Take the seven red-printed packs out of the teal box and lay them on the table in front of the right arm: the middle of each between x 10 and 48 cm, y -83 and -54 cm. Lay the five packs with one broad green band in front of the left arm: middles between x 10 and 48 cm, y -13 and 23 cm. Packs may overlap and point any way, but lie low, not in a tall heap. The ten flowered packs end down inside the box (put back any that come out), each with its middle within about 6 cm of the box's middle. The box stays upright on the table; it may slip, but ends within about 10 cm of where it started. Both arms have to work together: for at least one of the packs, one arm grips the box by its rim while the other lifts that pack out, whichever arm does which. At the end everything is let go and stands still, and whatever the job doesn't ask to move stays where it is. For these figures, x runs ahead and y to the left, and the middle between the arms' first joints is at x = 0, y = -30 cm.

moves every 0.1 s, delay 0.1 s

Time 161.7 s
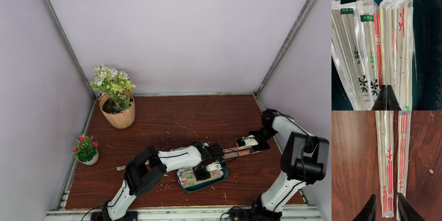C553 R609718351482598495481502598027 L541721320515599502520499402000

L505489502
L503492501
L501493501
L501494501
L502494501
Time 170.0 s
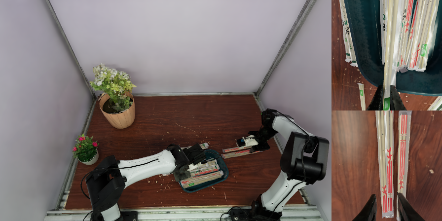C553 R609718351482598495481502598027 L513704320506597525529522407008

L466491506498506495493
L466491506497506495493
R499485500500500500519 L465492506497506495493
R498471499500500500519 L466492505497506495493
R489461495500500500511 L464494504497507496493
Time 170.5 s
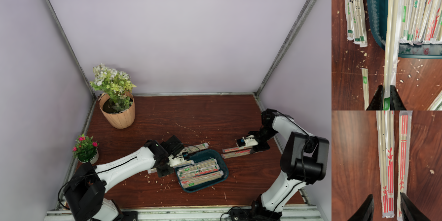C553 R608717350482598494481503598040 L496704322509598520530516406008

R481457492 L464494502497507496493
R469464483501499499500 L463494502496507497493
R462473480 L463495501496508497493
R460483477 L463495501496508497493
R460491475 L462496499496509497493
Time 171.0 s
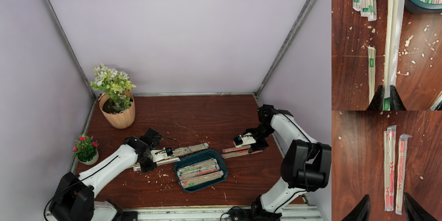C553 R599707346483598493478503598046 L478704325511598514532510406008

R460493477 L463498499496509497493
R461492479502502500500 L464501499496509496493
R460492482504503500500 L469510499496509496493
R461492484504503501500 L473517500496510496493
R460493485504503501500 L483526500496510496493
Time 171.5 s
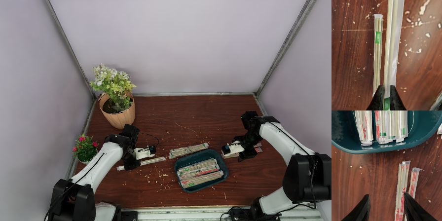C553 R583707335484598490476506597046 L461707326513599508532503405008

R460493486504504501500 L489533503497509496493
R459494485504504501500 L496537504499508496493
R459493485504504502500 L499538507502506496493
R460493485505505502500 L502527509504505496493
R460493485505505502500 L504516510505504497493
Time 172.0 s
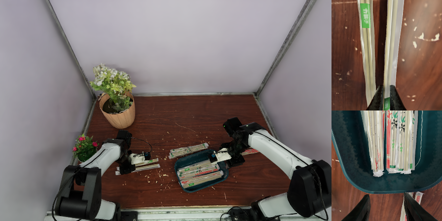C553 R568706326486598489474506596046 L455722325514599499527496404008

R460497486504505502500 L505504511505503497493
R460500487504505502500 L504500508504503498493
R470511493504505502500 L503499504502503498514
R480518498504505502500 L503499501501503498510
R488522503504505502500 L502499500501503498507
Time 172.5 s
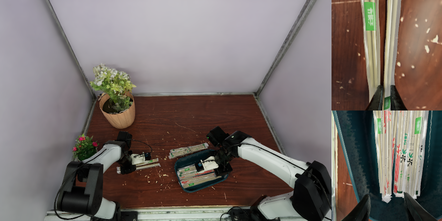C553 R554709317486598490473506596046 L456725327516599503526499403014

R490514507504504503500 L502499500501502498500
R490511509505502503500 L502493500
R491509510505501503500 L502488500
R493510507504501503500 L501485501
R494510506504501502500 L501482502
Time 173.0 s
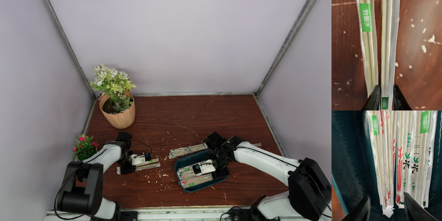C553 R553716317486599491477506597046 L456724326516599502524498403018

R494508506504500502500 L501480505
R493507507504500503500 L501481505
R493507507504500502500 L501481504
R494507506504500502500 L501482503
R494504506503500502500 L501484504
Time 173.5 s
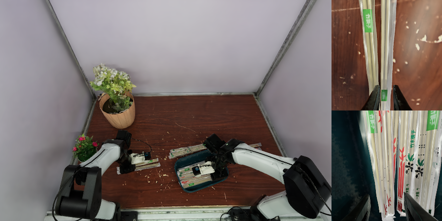C553 R553720317486599491477505597046 L456721326517599502524498403018

R494501505503500502500 L501487504
R494499506503500502500 L501490504
R494498505503500502500 L501490504
R495498505503500502500 L501490505
R495498504503500502500 L501490505
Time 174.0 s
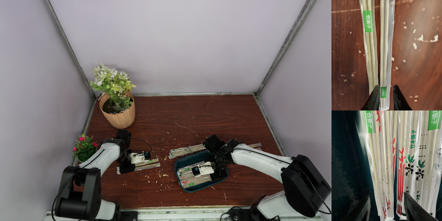C553 R553721317485599492477505597046 L456719326517599502524498403018

R496498504503500502500 L501492505
R497498503 L501495503
R498498502
R499498501
hold
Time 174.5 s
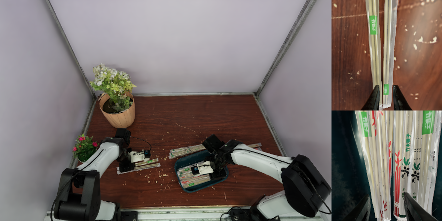C553 R551721318484598494477503597046 L456717327517598504524499403018

hold
R500498500
R500498500
hold
hold
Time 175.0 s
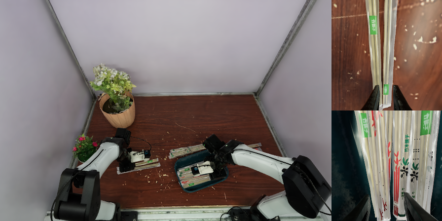C553 R551721318483598495477502597046 L456717327517598504524499403018

hold
hold
R501500498499499500481
R501500496499498500481
R502500494499497500489
R502500493499496500500
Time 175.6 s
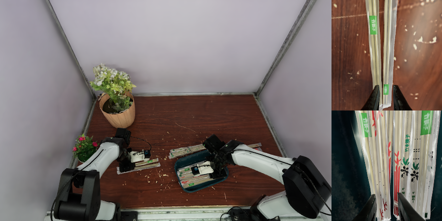C553 R551721318483598494477502597028 L456717327517598504524499403018

R501502494499496500500
R501504496499497500500
R501506497
R500507498
R498508500
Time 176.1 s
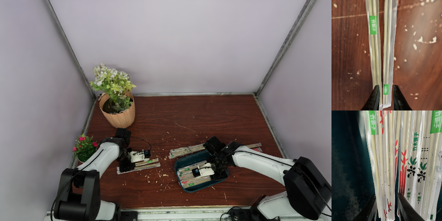C553 R552722316484599494476502597027 L456717327517598504524499403018

R498508501
R498509501
R499510500
R499510499
R499508499
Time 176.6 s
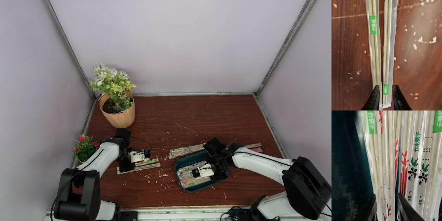C553 R552723317483598495476501597027 L456717327517598504524499403018

R499506500
R499505500
R499505499
R499504499
R500503499
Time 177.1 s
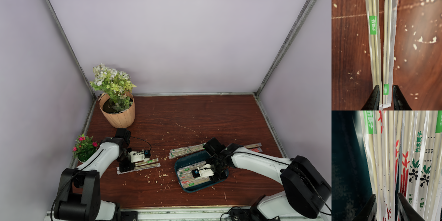C553 R552724317483598495475501597027 L456717327517598504524499403018

R500503499
R500502499
hold
hold
hold
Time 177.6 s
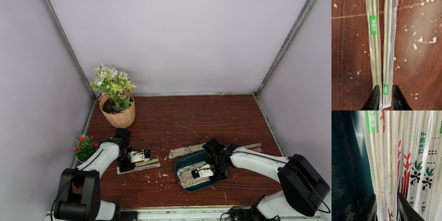C553 R552725317484598494474502597027 L456717327517598504524499403018

R500500499
R500501499
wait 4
R500502499
R500503499
R500503499
R500502499
hold
hold
hold
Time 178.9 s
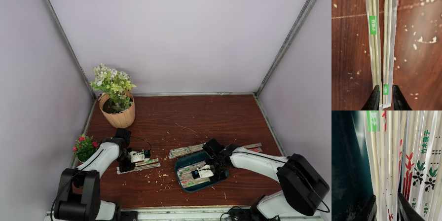C553 R552726316484598493474503597027 L456717327517598504524499403018

R500497501
R499493501
R499493501
R499493501
R499493501
R499493501
R499494502
R499494503
R498495503
R498497503
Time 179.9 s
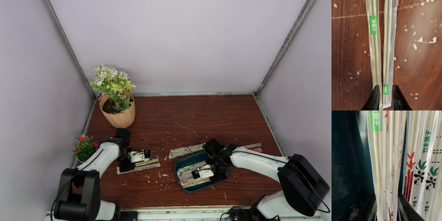C553 R552725316484598492474504596027 L456717327517598504524499403018

R499499502
hold
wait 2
R499502501
R500502501501500500473
R500502501501500500473
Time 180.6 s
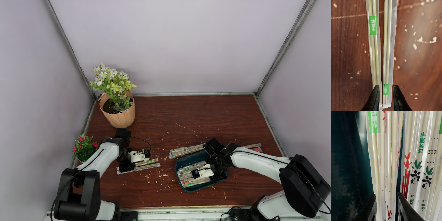C553 R552724316484598493474502596021 L456717327517598504524499403018

R501502499500500499487
R501502499500500499487
R501502499500500499487
R501502499
R501502499
R502502499
R502502499
R502502499
R502502499
R502502499
R502502499
R502502499
R502502499
R502487499
R502473499
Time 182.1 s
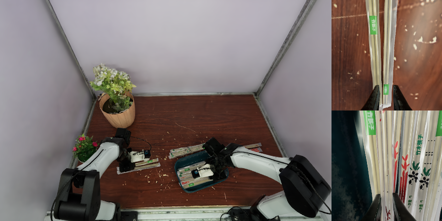C553 R552724316483598494473502596014 L456717327517598504524499403018

R501459500
R497448503
R498446501
R501449497
R516465499497501499490 L507487499500500500507
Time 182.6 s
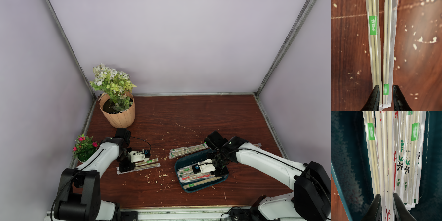C553 R551710318483598496473499596014 L456717327517598504524499403018

R530480504497501499490 L514474499500500500507
R541491508497501499490 L522466497
R542494511 L527464493499498501500
R539495510499497501490 L531473486497496501500
R538496510499496502490 L532482483496495502500
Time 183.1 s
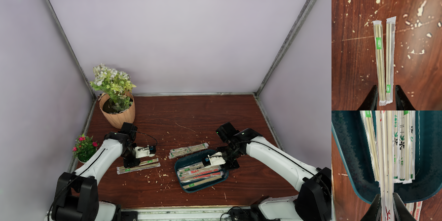C553 R563705323485599495479502598014 L465707329519598507521502402024

R538496510499496502490 L534491483496494502500
R538497510499496503490 L535495486497493503500
R536497511499496503490 L536498489498492503500
R535497512499496503490 L537501491499492503500
R534497514499495503490 L537504493499492503500
